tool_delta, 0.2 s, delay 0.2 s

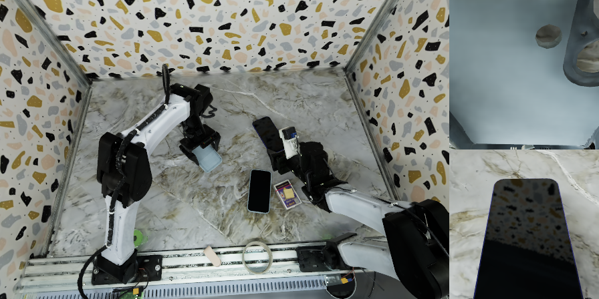R 178 701 359, -34 51 79, 92 0 40, 71. L -70 699 333, 24 93 -29, 76 1 65, 74. Camera 775, -1 89 45, 100 1 0

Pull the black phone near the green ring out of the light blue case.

R488525542492502505459 L500500500500500500460
